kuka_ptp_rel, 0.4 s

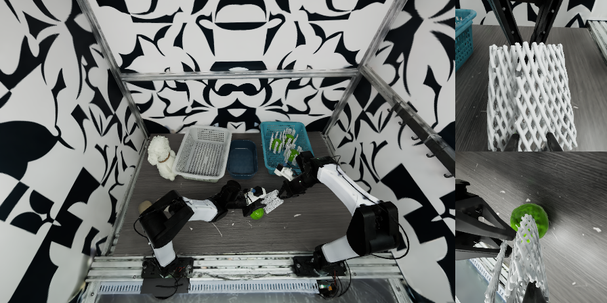R joints 10 87 67 -70 -36 -11, 239 -161 146, -9 58 -81, 34 -74 -57, 0. L joints -48 101 42 37 31 12, 226 -90 110, 12 -93 -35, -99 -13 0, 19. Camera -127 63 907, 63 0 -78, -1 -100 0

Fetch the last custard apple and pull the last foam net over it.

R: PTP_REL {A1 1.02, A2 0.04, A3 -2.35, A4 3.18, A5 0.05, A6 1.33}
L: PTP_REL {A1 0.00, A2 0.00, A3 0.00, A4 -0.28, A5 0.00, A6 0.00}
L: GRIP(16.5)
